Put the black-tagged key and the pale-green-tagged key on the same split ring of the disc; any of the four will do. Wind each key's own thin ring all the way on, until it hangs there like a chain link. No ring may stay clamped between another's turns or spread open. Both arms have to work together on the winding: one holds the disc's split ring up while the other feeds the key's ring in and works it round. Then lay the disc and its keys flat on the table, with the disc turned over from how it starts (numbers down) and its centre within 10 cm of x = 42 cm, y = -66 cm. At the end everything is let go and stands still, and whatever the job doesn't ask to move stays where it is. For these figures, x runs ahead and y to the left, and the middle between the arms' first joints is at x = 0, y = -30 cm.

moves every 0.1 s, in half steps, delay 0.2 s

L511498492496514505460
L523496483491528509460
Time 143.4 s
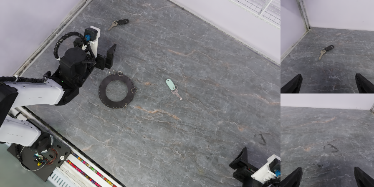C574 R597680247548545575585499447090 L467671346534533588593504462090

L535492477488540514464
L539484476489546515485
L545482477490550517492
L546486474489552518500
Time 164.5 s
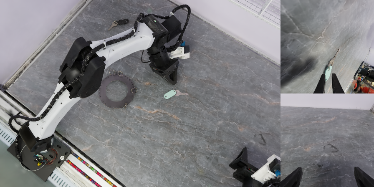C574 R597680247548545575585499447090 L532687312545572447548430447010

hold
hold
hold
hold
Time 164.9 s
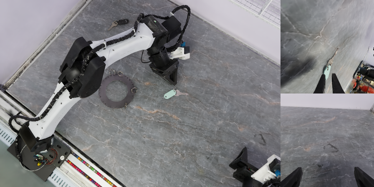C574 R597680247548545575585499447090 L532687311545570445547429448010

L499502498
L500504497
L504506495
L506506495
L508506494
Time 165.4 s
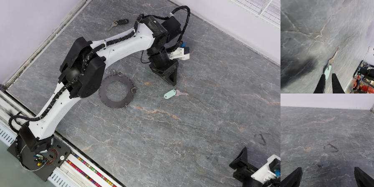C574 R597680247548545575585499447090 L531687311545570445547429448010

L510508493
L512508493
L512506493
L509506496
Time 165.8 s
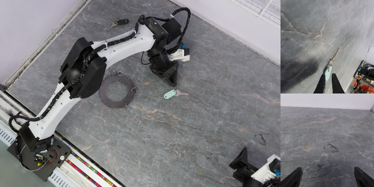C574 R597680247548545575585499447090 L532688310545570445547429447010

L506506498
L506502501
L506500501
L506500501
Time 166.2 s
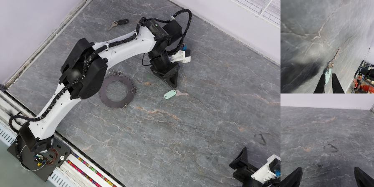C574 R597680247548545575585499447090 L532689309545570445546429447010

L506500501
L503502500
hold
hold
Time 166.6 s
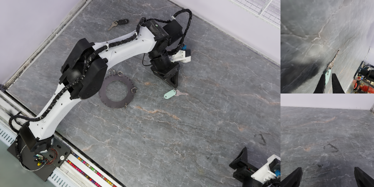C574 R597680247548545575585499447090 L533689309545570445547429448010

hold
hold
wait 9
L500500500501500502490
L500500500501500502490
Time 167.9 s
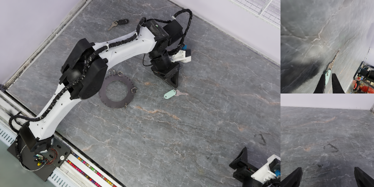C574 R597680247548545575585499447090 L533689309545570445547429448010

hold
hold
hold
hold
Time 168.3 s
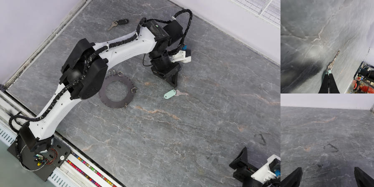C574 R597680247548545575585499447090 L533689309545570445547429448000

hold
hold
hold
hold
